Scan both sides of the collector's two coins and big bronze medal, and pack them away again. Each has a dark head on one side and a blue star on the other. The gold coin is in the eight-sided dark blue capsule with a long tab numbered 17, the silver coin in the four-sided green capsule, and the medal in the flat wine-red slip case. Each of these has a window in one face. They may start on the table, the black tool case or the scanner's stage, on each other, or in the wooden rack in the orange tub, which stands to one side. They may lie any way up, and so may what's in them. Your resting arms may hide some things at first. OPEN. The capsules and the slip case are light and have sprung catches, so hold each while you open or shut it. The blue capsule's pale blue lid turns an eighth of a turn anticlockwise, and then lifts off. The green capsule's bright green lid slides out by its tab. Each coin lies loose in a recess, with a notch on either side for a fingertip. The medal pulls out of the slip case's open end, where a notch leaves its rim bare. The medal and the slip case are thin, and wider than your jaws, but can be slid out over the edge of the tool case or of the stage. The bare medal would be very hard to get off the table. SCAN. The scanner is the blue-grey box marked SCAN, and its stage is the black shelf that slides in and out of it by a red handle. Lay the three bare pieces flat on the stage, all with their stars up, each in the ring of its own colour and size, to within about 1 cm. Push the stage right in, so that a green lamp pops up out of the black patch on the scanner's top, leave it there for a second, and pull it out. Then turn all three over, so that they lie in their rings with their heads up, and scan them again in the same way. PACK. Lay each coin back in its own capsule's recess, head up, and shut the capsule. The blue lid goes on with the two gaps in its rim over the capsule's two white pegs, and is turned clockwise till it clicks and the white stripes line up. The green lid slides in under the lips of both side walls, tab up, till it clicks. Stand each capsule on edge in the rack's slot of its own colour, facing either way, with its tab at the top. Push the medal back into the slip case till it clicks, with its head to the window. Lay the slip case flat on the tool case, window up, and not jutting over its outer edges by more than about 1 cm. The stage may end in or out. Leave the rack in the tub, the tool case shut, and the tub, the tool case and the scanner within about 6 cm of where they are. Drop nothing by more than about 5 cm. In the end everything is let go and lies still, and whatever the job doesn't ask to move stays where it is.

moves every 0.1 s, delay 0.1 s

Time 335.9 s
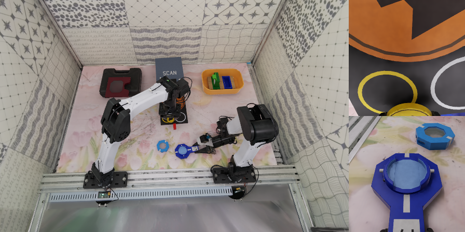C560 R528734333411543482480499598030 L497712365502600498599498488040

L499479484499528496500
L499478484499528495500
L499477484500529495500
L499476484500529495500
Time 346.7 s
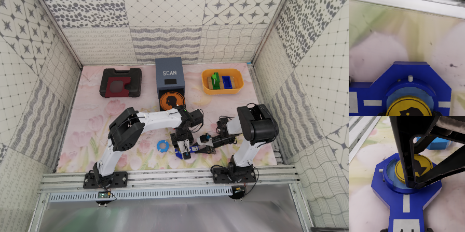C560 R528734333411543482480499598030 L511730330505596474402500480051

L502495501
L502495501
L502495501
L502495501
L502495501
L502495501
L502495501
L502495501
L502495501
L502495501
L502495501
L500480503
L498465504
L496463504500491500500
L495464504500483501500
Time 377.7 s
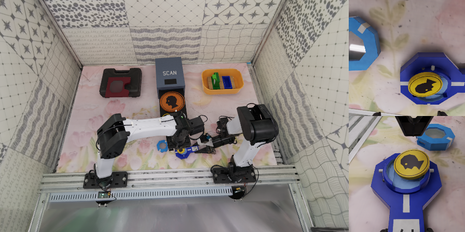C560 R528734333411543482479498598030 L507716330500600501598500520051

L509497499
L507498499
L510494500499500497500
L512491500500500495500
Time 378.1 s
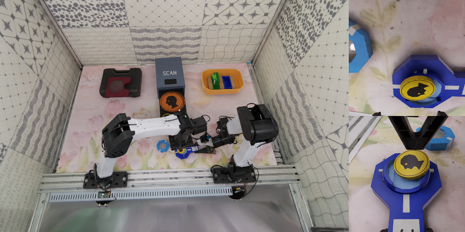C560 R528734333411543482480498598030 L507720330496600500598504520051

L514491500500500495500
L516491500500500494500
L515490501500500494500
L513488501500500494500
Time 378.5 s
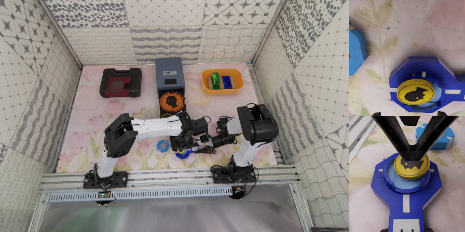C560 R528734333411543482480499598030 L509723330495600499598505519051

L512486501500500494500
L511484501500500494500
L511484501500500494500
L511485501500500494500
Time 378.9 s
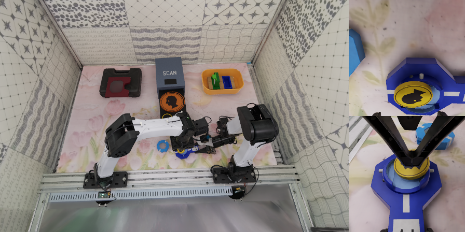C560 R528734333411543482480499598030 L510722330496600499598504519051

L508486501500500495500
L504490500500500497500
L501492499
L500493500
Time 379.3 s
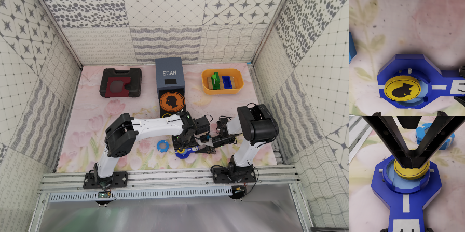C560 R528734333411543482480499598030 L512721331499600499598501519051

L500494500
L500494500
L500494500
L499495500
L500497500
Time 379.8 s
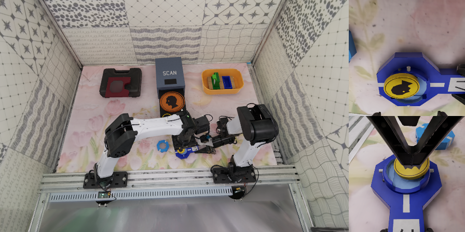C560 R528734333411543482480499598030 L512719331500600499598500519051

hold
hold
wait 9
L500494498
L500486496
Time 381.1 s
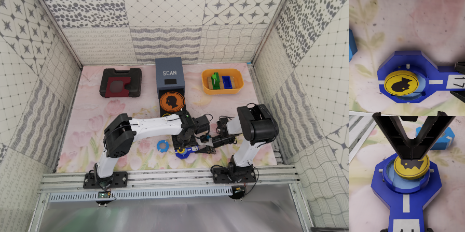C560 R528734333411543482480499598030 L512718331501600499598500519051

L500487497
L499492498
L496497499
L496499500
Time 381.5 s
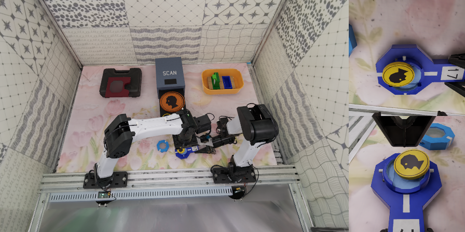C560 R528734333411543482480499598030 L513715330501600500598499518051

L498499500
L498499500
hold
hold
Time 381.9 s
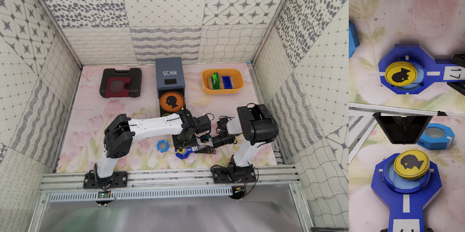C560 R528734333411543482480499598030 L512715330500600499598500519051

hold
hold
L497514501
L495527501500500502500
L495534501
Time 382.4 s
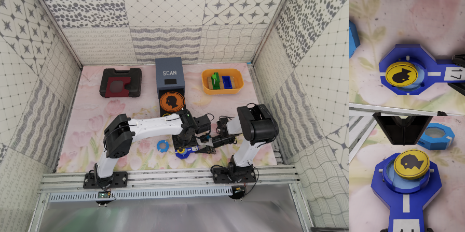C560 R528734333411543482480499598030 L511718329499600499598501519051

L499534502500500501495
L502533503500500500495
L503529503
L503529503
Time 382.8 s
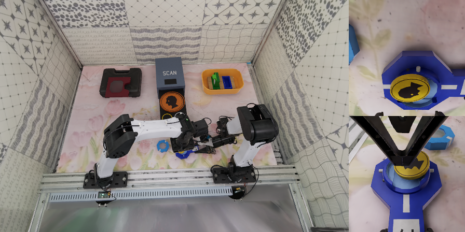C560 R528734333411543482480499598030 L510724329500600499598501519047

L502529503
L500528502
L499524502
L498520502
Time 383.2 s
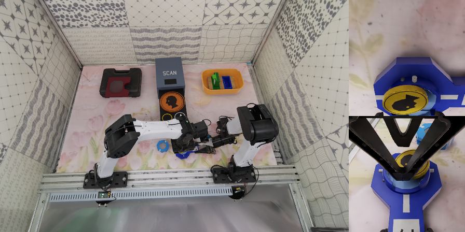C560 R528734333411543482480499598030 L511727329500600499598500519047

L500511502500500501500
L502504503500500500500
L502504503
L502504503
L502504503
L502504503
L502504503
L501505503
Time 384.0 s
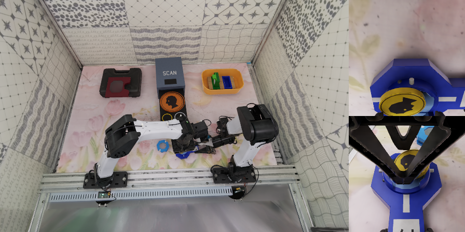C560 R528734333411543482480499598030 L512727329501600500598499519047

L500505502
L500506501
L500506500
L501505500
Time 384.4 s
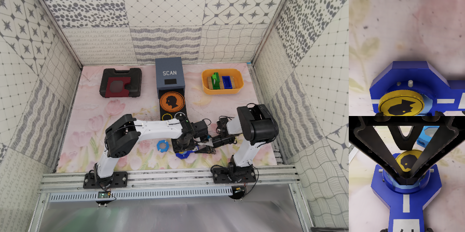C560 R528734333411543482480499598030 L512728330501600500598499520047

L501502500
hold
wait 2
L499505500
L498509499500500501500
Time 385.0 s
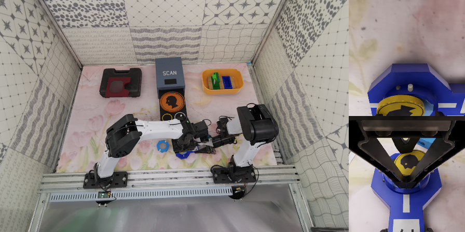C560 R528734333411543482480499598030 L512728330501600500598499520047

L497512499
L494511498499500503500
L494513498499500503500
L494515498499500503500
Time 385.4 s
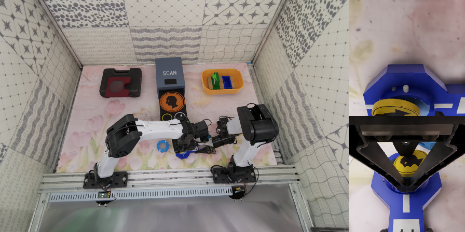C560 R528734333411543482480499598030 L512729330502600500598498520047

L494515498499500503500
L494515498499500503500
L496511498500500502500
L498506499
L497506499500500501487
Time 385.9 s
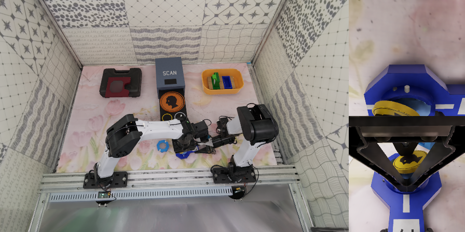C560 R528734333411543482480499598030 L512729330501600500598499520047

L497506499500500501487
L499506499500500500493
L502506500
L502506500
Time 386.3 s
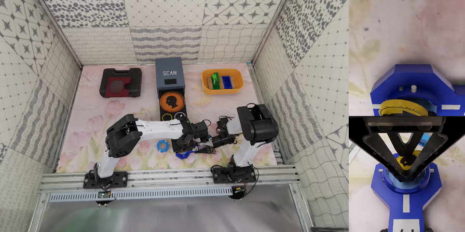C560 R528734333411543482480499598030 L511729330500600499598501520035

L502506500
L502506500
L502506500
L502506500
L502506500
L502506500
L502506500
L502506500
L502506500
L502505500500500499507
L502504500500500499507
L501503500500500500511
L500502500500500500508
L499495500500500500505
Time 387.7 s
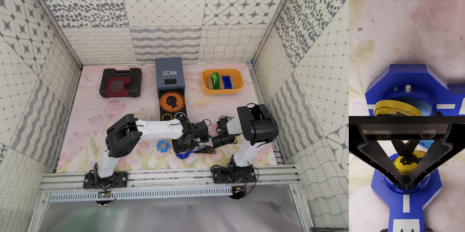C560 R528734333411543482480499598030 L512729330502600500598498520048

L497488499
L497478499
L497468499
L496458499
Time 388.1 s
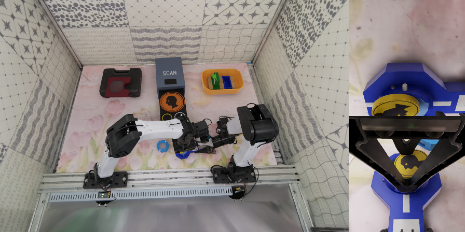C560 R528734333411543482479497598030 L513726330502600499598499520048

L494451498
L492463498
L491476497
L490485496
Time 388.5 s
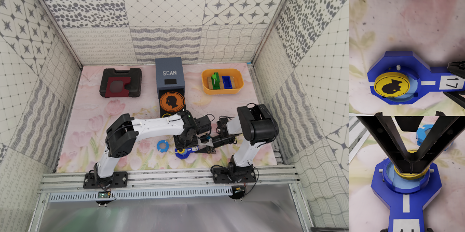C560 R528734333411543482479497598030 L514719330501600499598499520048

L492486497
L493486498
L493486498
L493486497
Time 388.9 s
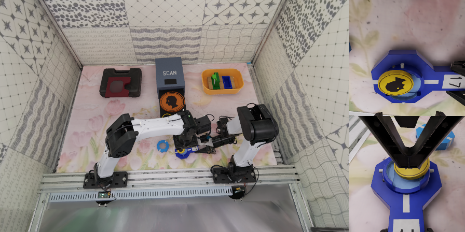C560 R528734333411543482480498598030 L513719330500600499598500520048

L494486498
L496490498
L497496499
hold
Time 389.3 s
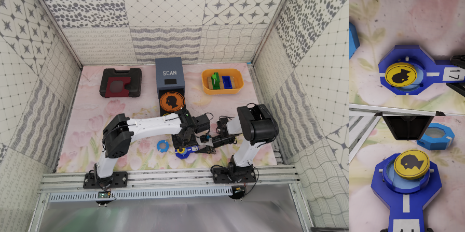C560 R528734333411543482480499598030 L512715330501600500598499520048

L500502500
hold
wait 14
L500515500500500501500
L500525500500500502500
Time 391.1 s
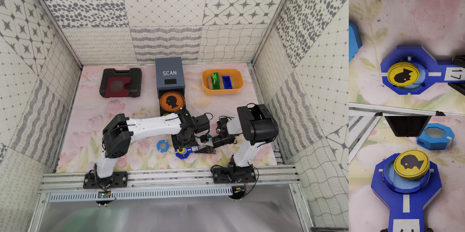C560 R528734333411543482480499598030 L512715330501600500598499520048

L499531499
L497533499
L499528500
L500523501
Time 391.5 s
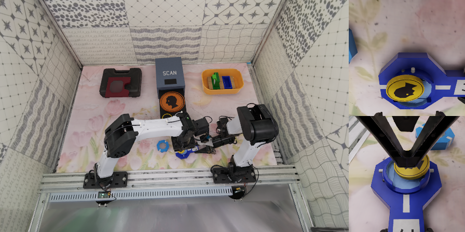C560 R528734333411543482480499598030 L511724330499600499598501520048

L501520501
L500518500
L499517500
L499515500
